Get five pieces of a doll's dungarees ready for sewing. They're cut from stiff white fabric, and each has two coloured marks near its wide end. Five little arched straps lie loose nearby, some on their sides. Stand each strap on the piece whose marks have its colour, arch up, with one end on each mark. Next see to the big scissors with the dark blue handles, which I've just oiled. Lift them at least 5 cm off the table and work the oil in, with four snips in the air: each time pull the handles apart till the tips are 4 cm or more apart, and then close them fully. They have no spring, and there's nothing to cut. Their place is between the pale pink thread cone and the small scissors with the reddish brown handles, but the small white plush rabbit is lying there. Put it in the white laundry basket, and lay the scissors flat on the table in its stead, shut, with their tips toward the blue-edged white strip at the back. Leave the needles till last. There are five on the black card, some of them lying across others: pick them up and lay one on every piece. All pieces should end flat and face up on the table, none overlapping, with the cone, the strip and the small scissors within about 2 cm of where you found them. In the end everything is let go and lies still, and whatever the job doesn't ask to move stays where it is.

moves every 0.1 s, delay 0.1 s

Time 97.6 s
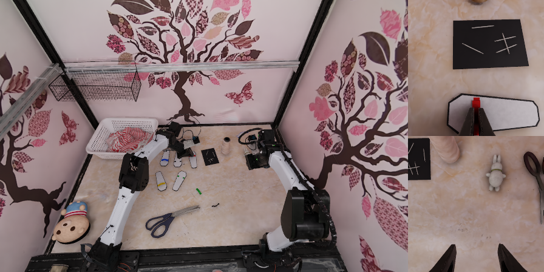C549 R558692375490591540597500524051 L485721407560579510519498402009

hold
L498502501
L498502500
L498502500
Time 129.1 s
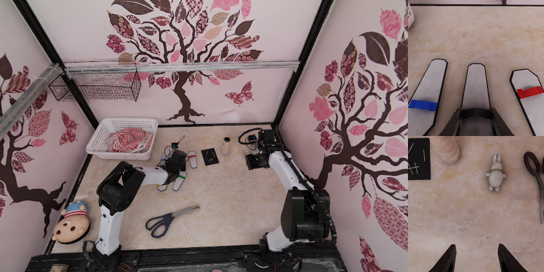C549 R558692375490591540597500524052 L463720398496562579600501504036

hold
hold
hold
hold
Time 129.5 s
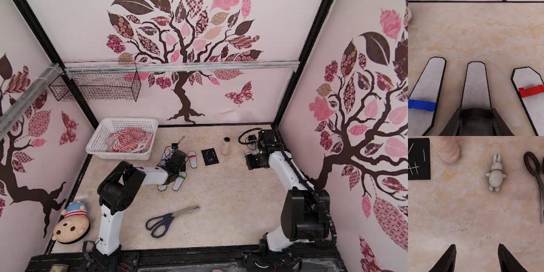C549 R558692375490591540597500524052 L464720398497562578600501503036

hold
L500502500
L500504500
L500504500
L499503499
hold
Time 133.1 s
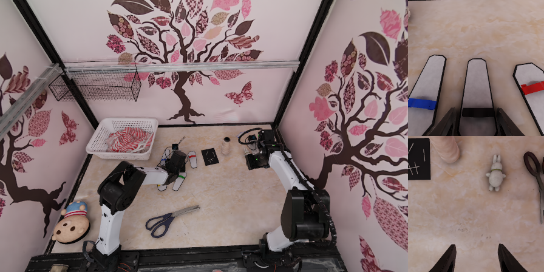C549 R558692375490591540597500524052 L463719398498563578600503500052

L507465507500522499500
L510470505499526500500
L514474503497528501500
L519476504497530501500
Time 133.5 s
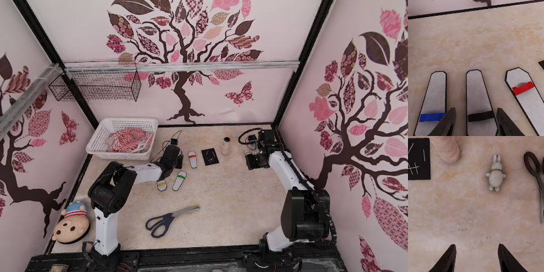C549 R558692375490591540597500524052 L462714399511565575598505481052

L523474506498531501500
L524473508499531500500
L524476507499531500500
L524483506498531500500
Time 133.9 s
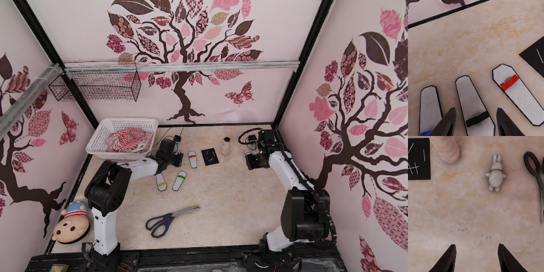C549 R558692375490591540597500524052 L466709402528568568590507457052

L524491505497531501500
L523500503495531502500
L522507501493530503500
L521507499493530502500
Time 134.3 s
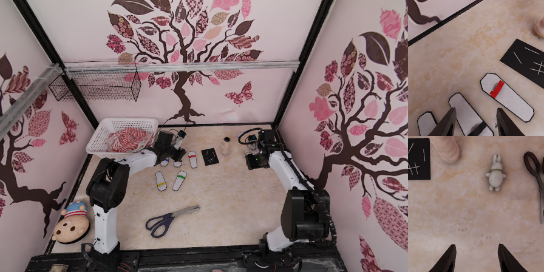C549 R558692375490591540597500524052 L472707405542571557575508434052

L520505499494530502500
L519507497493531501500
L518510496492531502500
L517513494491529501500
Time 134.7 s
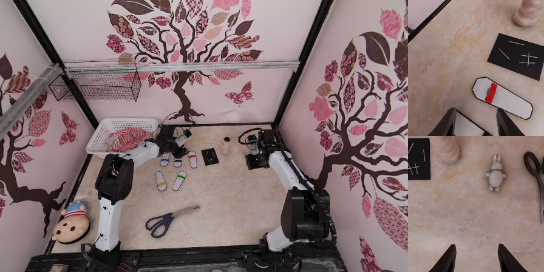C549 R558692375490591540597500524052 L476708408552575542555508417052

L514514491491526501500
L512512488491523500500
L509510487492520500500
L508508488492517499500
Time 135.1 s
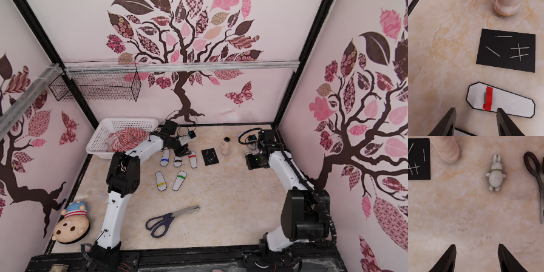C549 R558692375490591540597500524052 L480712409556579526536506407052

L507508489492516498500
L507509490492515498500
L505508490493512498500
L503506489493508497500
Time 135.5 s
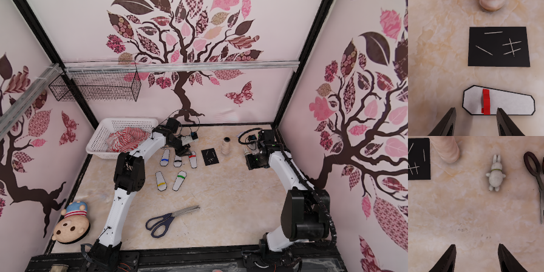C549 R558692375490591540597500524052 L481715409557581517523504403052

L502502489494505497500
L503499492496504496500
L504497496497503495500
L504497497497502495500
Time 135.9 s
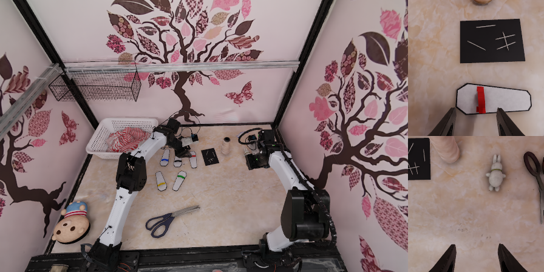C549 R558692375490591540597500524052 L481716407556582512520501402052

L504498498497501495500
L502499498498501497500
L501500498
hold
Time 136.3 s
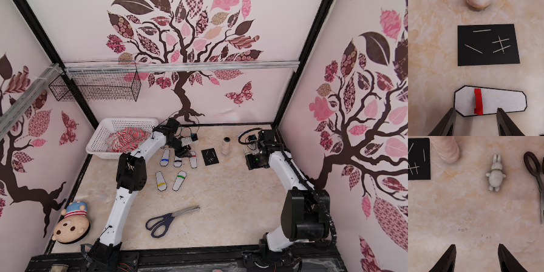C549 R558692375490591540597500524052 L482715406559580510519498402052

hold
hold
hold
L503505501500500500474
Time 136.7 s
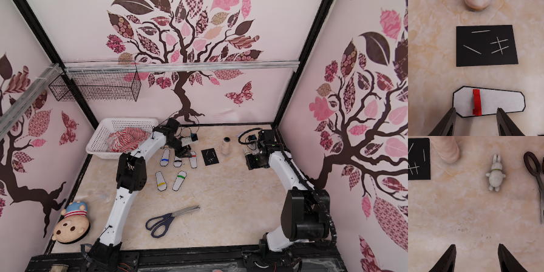C549 R558692375490591540597500524052 L482715406560580510519498402052

L506509501500500500474
L507512501500500500485
L507509501
L508507501
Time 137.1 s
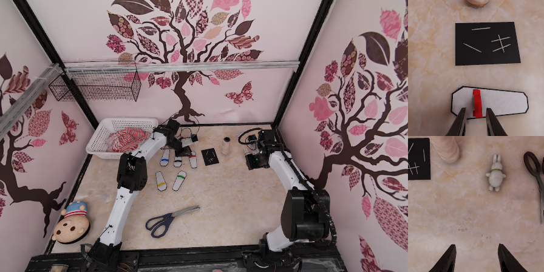C549 R558692375490591540597500524052 L482718406560580509519497402026

L508507501
L509509501
L509511500
L510513499
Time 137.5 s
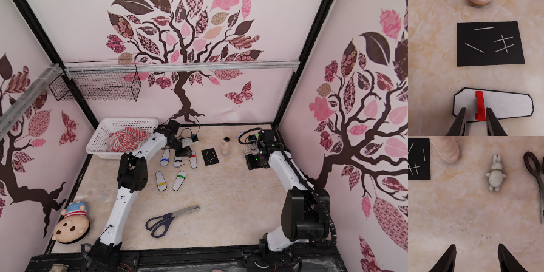C549 R558692375490591540597500524052 L482719407560579510519498402026

L509510498
L508508498
L506506498
L505505499
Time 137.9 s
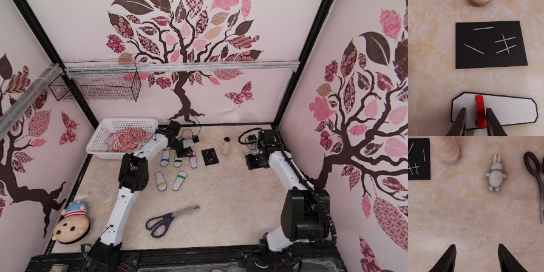C549 R558692375490591540597500524052 L484720407560579510518498402026

L504506498
L504506498
L504505498
L502505498
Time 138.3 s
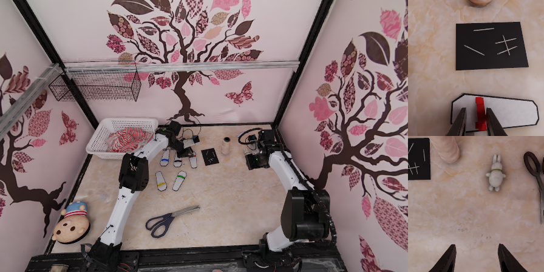C549 R558692375490591540597500524052 L485720407561579510519498402026

L500504498
L498504500
L498502500
L498501501
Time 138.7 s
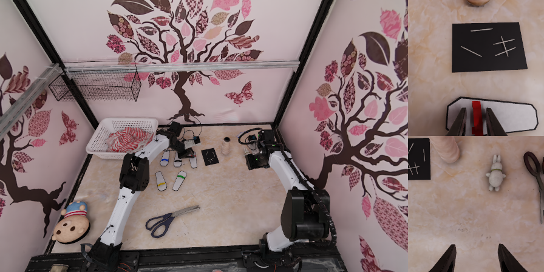C549 R558692375490591540597500524052 L485721407560579510519498402026

L498500501
hold
hold
hold
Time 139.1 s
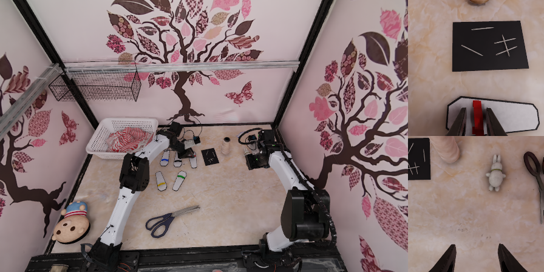C549 R558692375490591540597500524052 L485722407560579510519498402026

L500499500501500500482
L500499500501500500482
L500498501501500500491
L500496501
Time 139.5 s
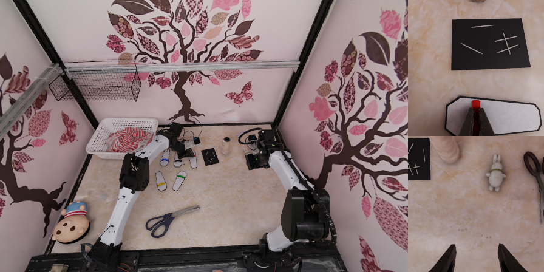C549 R558692375490591540597500524052 L485722407560580510519498402009

L500496501
L500496501
L500496501
L500496501
L500496501
L500496501
L500496501
L500496501
L500497501
L500497501
L500497501
L500497501
L500497501
L500497501
L500497501
L500497501
L500497500
L501497500
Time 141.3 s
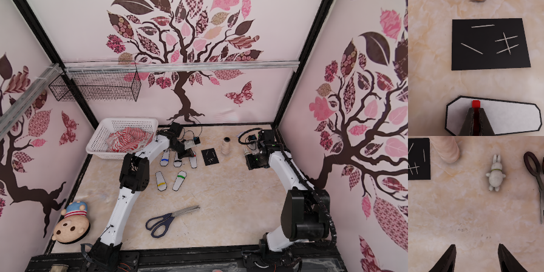C549 R558692375490591540597500524052 L485722407559580510519498402009

L501497500
L501498500
L501497500
L501498500
L501498499
L501498499
L501498499
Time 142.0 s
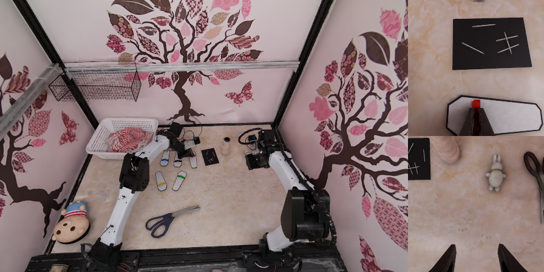C549 R558692375490591540597500524052 L485722407559580511519499402009

hold
hold
hold
hold
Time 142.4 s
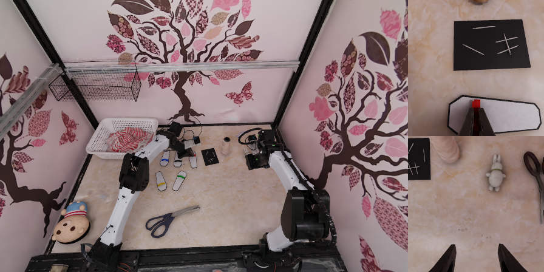C549 R558692375490591540597500524052 L485722407559580511519499402009

hold
hold
hold
R502506509504502500508 L501500500499501500525
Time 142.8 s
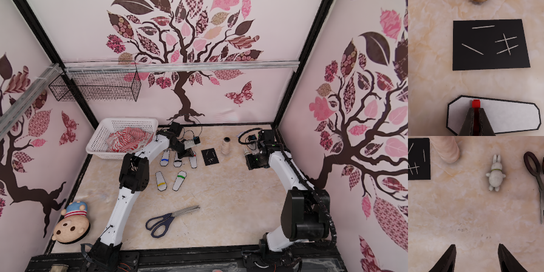C549 R558692375490591540597500524052 L485722407559580510519499402009

R504511517508505501508 L500500500499501500525
R506519529514508502505 L500500500500500500515
R509523538517510503500 L500503500
R508517536516509502500 L500505499
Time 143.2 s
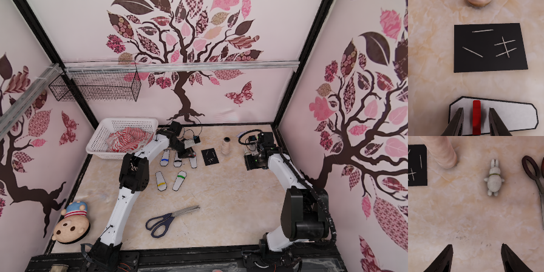C549 R558698379490588547598500520059 L485721407560579511519499402033

R509514540513507501500 L498492501501500500500
R509512544510505501500 L496479503502500499500
R508510538507503500500 L496477503
R509512539505502500500 L494468501500498496500
